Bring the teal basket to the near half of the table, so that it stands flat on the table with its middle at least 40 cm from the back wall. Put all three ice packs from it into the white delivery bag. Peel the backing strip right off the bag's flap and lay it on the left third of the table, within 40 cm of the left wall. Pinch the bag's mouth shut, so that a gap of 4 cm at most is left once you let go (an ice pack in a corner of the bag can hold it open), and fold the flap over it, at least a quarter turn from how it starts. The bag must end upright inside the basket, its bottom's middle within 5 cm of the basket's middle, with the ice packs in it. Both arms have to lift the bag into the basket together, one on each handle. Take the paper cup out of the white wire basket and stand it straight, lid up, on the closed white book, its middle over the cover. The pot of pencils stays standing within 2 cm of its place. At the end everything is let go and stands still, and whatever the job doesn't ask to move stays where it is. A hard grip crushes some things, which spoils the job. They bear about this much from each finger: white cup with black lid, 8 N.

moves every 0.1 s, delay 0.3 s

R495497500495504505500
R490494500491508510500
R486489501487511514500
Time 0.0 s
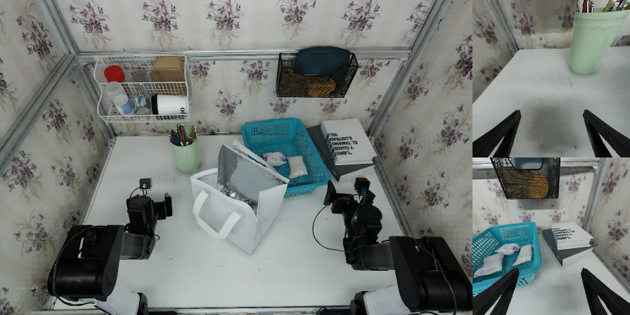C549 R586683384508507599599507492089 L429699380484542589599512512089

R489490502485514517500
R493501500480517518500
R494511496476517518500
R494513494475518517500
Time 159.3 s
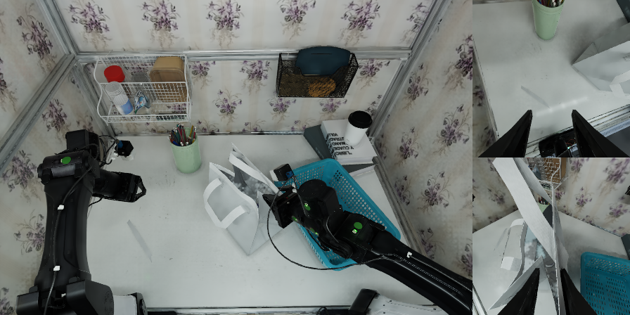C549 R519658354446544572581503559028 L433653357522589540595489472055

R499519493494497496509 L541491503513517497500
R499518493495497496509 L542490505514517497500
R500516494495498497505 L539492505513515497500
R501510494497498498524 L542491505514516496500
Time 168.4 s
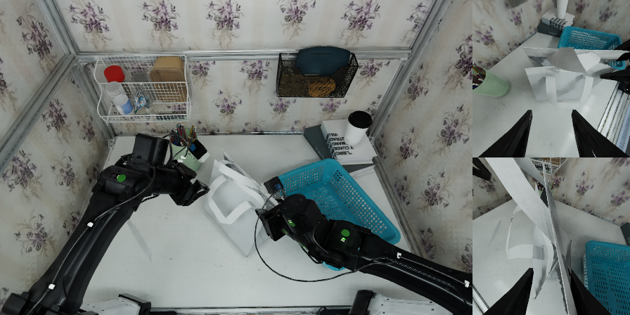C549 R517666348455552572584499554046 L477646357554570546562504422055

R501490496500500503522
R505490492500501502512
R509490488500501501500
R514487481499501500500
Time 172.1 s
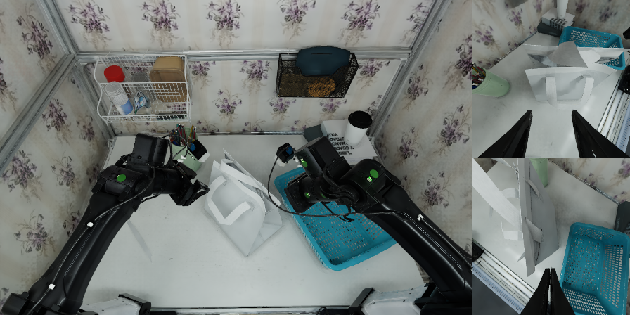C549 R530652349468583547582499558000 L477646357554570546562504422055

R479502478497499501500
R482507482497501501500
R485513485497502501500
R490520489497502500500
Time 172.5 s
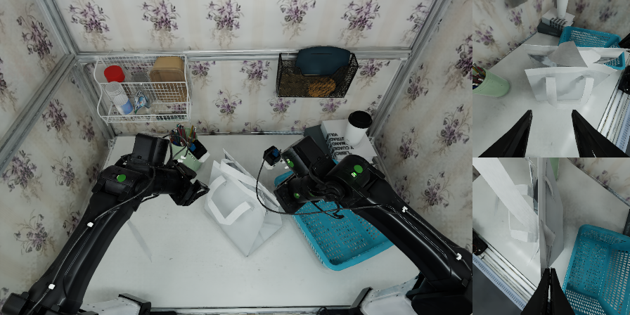C549 R524653346467585542578499563000 L477646357554570546562504422055

R493526493497502500500
R498525497
R501520499500502503500
R504514501500501503500
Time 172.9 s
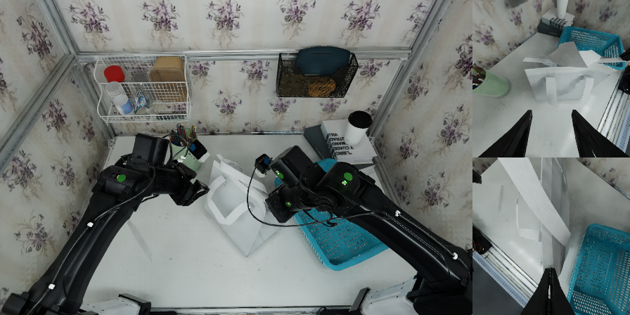C549 R520657342468586540577499563000 L477646357554570546562504422055

R505509503501501504500
R502503503501501504500
R500501500500500503500
R503496491
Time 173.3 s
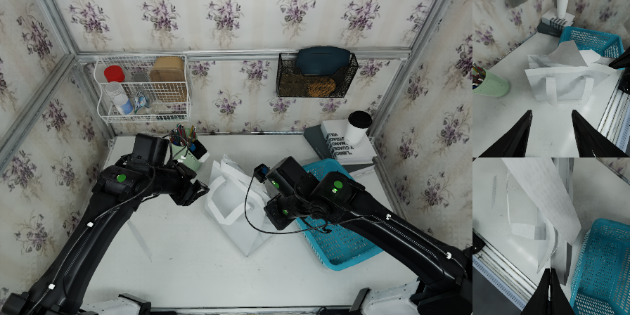C549 R521664342469587539578499563000 L477646357554570546562504422055

R508493483
R513489476501499502500
R517489472501499501500
R511490477506498499514
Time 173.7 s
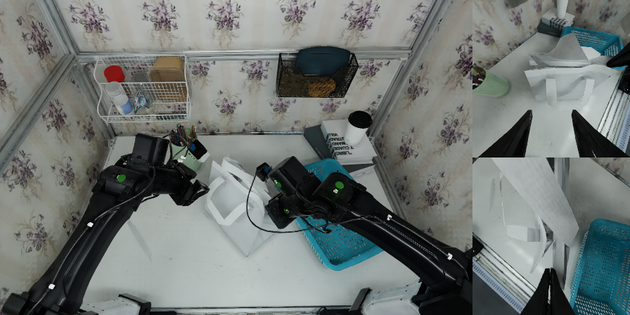C549 R522664343469586541579500561000 L477646357554570546562504422055

R504493486510497497509
R496494496516497496515
R492492504520497496507
R488487510524496497515
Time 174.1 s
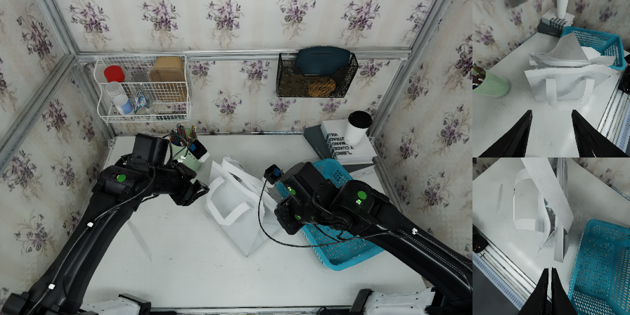C549 R525658338465582546577497563007 L477646357554570546562504422055

R487481513527496498510
R486479514528495499514
R486477513529495499509
R485476514529495499524
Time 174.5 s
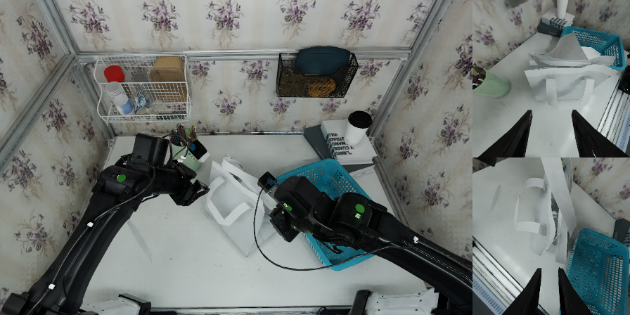C549 R522657338467574558573482565025 L477646357554570546562504422055

R484475513529495499519
R484474513529495500510
R483473512530495500500
R488477509522496502500
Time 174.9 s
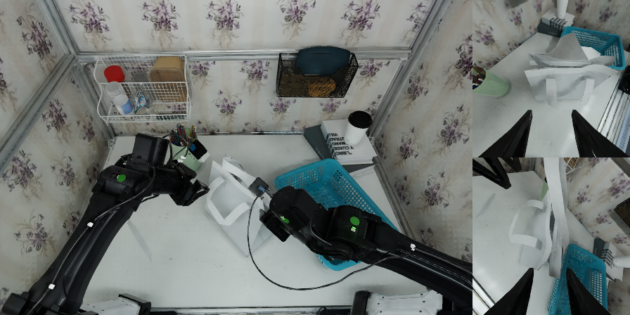C549 R518653342465558573568462563050 L477646357554570546562504422055

R492480505515498503500
R496484502508499504500
R498489499505499504500
R499494497503499503500
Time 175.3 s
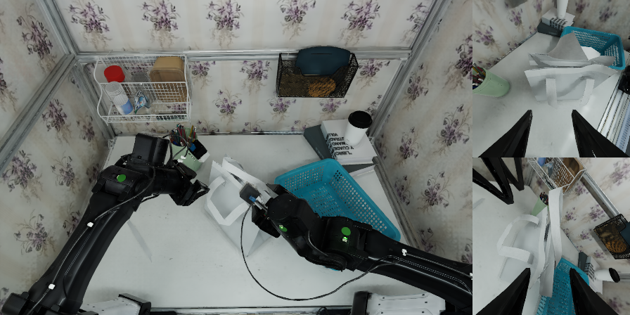C549 R514649346463541583563445555055 L477646357554570546562504422055

R499496497502499503500
R499497497
R499499498
hold
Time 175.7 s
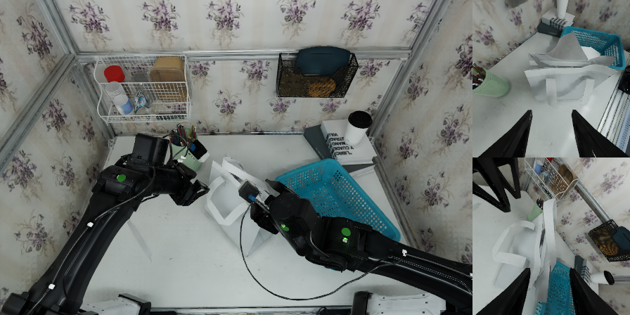C549 R514646347462536585564443552055 L477646357554570546562504422055

R500502499
hold
hold
hold
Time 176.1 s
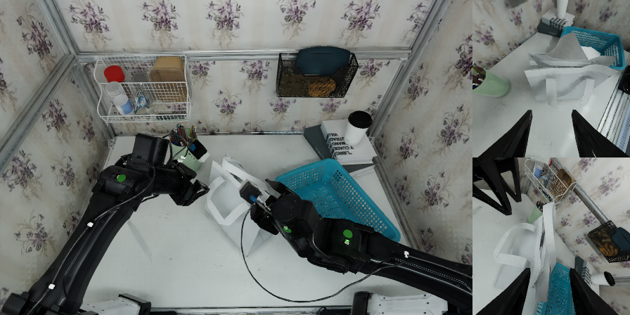C549 R513645347461535585564444552055 L477646357554570546562504422055

hold
R493499507498500501500 L503508502505500495500
R486497514497500503500 L506516504509499490500
R480496520497500504500 L508522505512499486500
R476494524496500505500 L512517508515500482500
R477493524497499506500 L515508513517500482500
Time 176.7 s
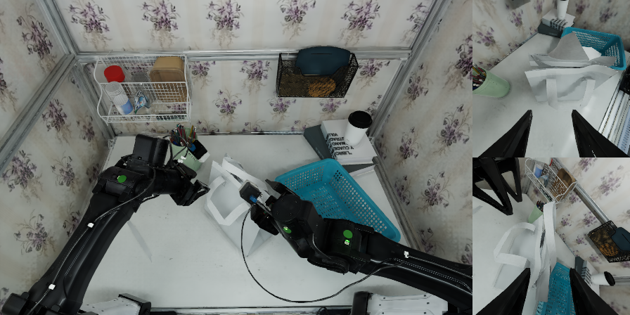C549 R513645347461535585564444552055 L477648357554569547562505422055

R478493523497499506500 L516504514517501482500
R484494516498499506500 L513495512514501487500
R486497516498499505500 L513493510512502490500
R488498516499499504500 L513493508510502492500
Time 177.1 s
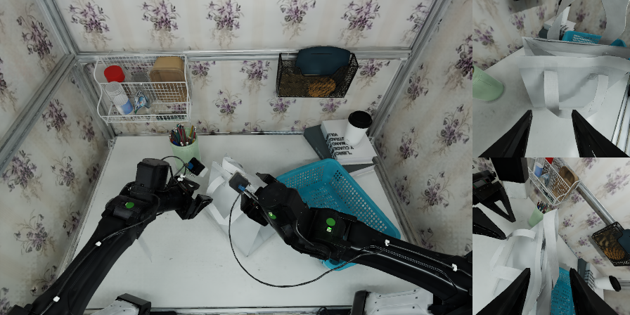C549 R507646353461537584565446554055 L478660357560559554565503424055

R488499518499499504500 L512501505507502494500
R490498514499499503500 L510504502503502495500
R490497512 L509505501502502497500
R491495511 L508505501502502497500
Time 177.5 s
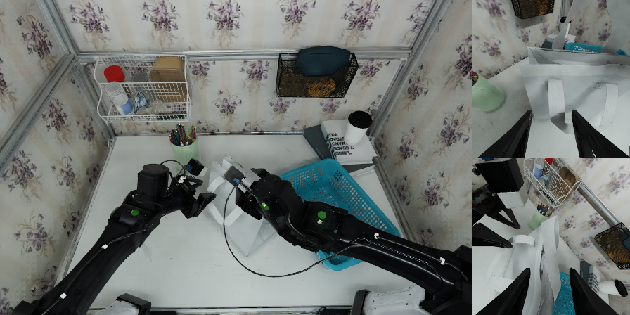C549 R504647357460538584566448555055 L480661361564549560566505425055

R491496513 L508507500
R491498514 L507510500
R491499514 L507510500
R492497512 L506508499
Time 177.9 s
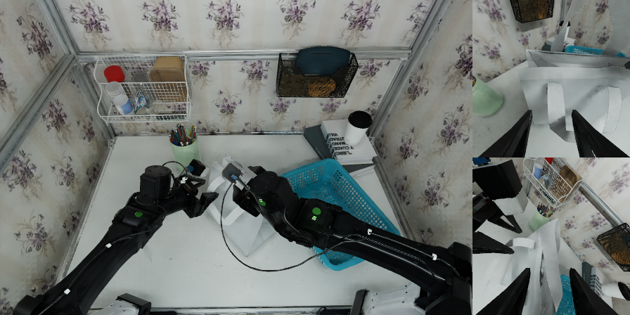C549 R503647359460538583566450555055 L481662362565546560566505425055

R493496509501499501494 L505506499500501499494
R494494507501499502494 L504504498500501499494
R495494507501499502488 L503504498500501499488
R496495507501499501488 L503504498500501500488
